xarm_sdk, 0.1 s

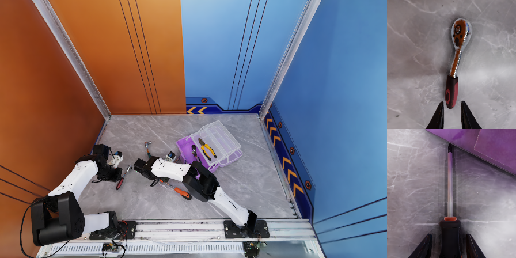R 287 81 22, 48 -23 -85, -52 -85 -7, 42. L 230 338 67, 16 -3 -99, -14 -99 1, 21. Camera -131 -65 883, 65 0 -76, -1 -100 0
right.set_servo_cartesian([287.0, 80.5, 22.0, -175.6, -31.6, -34.1])
right.set_gripper_position(381)
left.set_servo_cartesian([230.0, 337.6, 67.4, 179.4, -9.4, -8.0])
left.set_gripper_position(194)

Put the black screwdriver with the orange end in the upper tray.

right.set_servo_cartesian([289.0, 76.6, 15.1, -176.8, -31.8, -33.1])
right.set_gripper_position(382)
left.set_servo_cartesian([230.2, 337.4, 67.5, 179.4, -9.4, -8.0])
left.set_gripper_position(187)
